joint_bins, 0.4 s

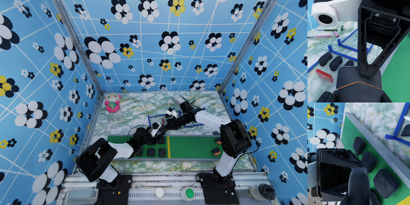R joints 25 103 69 -35 -60 13, 284 -20 143, -18 86 -47, 28 -41 -87, 24. L joints -40 86 22 49 14 2, 270 18 126, 54 -79 -27, -82 -57 3, 52. Camera -112 64 893, 63 0 -77, -1 -100 -1

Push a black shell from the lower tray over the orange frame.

129 128 128 129 128 129 105 128 129 128 129 128 128 105
